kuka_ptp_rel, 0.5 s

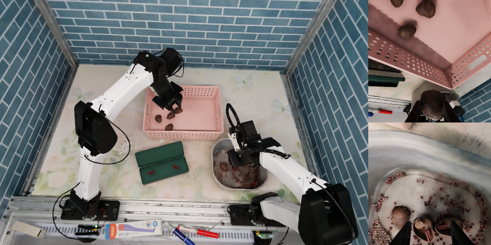R joints 18 66 33 -41 0 -1, 208 -237 47, 27 8 -96, 32 -95 0, 48. L joints -34 123 126 -81 17 -80, 348 10 184, -1 -35 -94, 70 -67 25, 28. Camera -143 -18 877, 53 -1 -85, 3 -100 2

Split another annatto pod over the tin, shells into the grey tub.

R: PTP_REL {A1 -9.72, A2 7.47, A3 20.81, A4 -5.99, A5 -1.30, A6 -2.01}
R: GRIP(48.1)
L: PTP_REL {A1 -14.46, A2 -6.18, A3 -18.27, A4 26.29, A5 -3.50, A6 31.86}
L: GRIP(22.4)
